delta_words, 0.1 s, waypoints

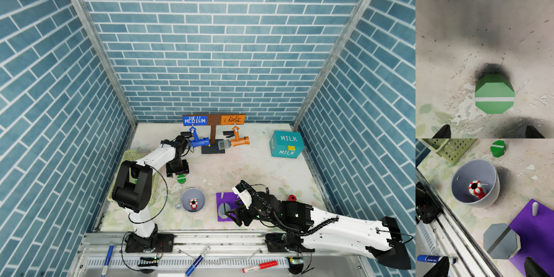R 108 720 231, -70 64 31, 64 37 67, 72. L -145 813 432, 0 100 2, 98 0 20, 68. Camera 883, 1 77 64, 100 -1 0

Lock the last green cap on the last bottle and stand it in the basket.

R right 6 down 27 away 1 tipaway 12 cw 2 tipright 10 close 1 L right 7 down 2 away 4 tipnear 1 ccw 1 open 1
